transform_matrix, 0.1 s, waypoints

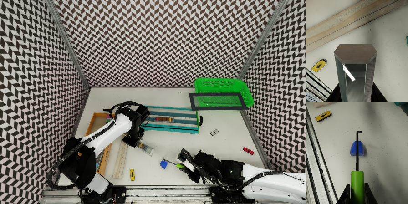R 105 -70 95, 31 62 -72, 90 -44 1, 17. L 222 168 127, 2 3 -100, 87 -50 1, 37. Camera -129 80 883, 63 -1 -77, -1 -100 1
right matrix: 0.308 0.900 0.309 0.105 0.652 -0.437 0.620 -0.070 0.693 0.011 -0.721 0.095; gripper: 0.017
left matrix: 0.498 0.867 0.024 0.222 0.867 -0.498 0.026 0.168 0.035 0.007 -0.999 0.127; gripper: 0.037

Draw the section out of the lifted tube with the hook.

right matrix: 0.314 0.876 0.366 0.113 0.584 -0.483 0.653 -0.047 0.748 0.009 -0.663 0.125; gripper: 0.002
left matrix: 0.499 0.866 0.029 0.223 0.866 -0.499 0.029 0.168 0.039 0.010 -0.999 0.127; gripper: 0.025
